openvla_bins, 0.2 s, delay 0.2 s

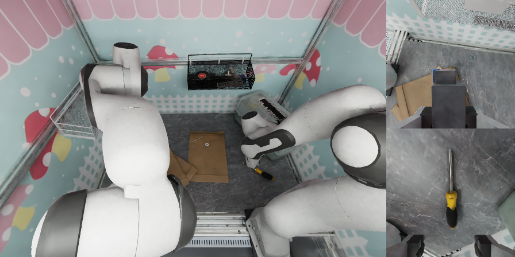R 355 161 840, 38 78 50, 62 -62 49, 50. L -268 -74 700, -21 65 73, -16 -76 63, 26. Camera 887, -1 -63 -78

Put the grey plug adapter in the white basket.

129 130 129 127 128 128 170 115 121 124 128 129 130 0
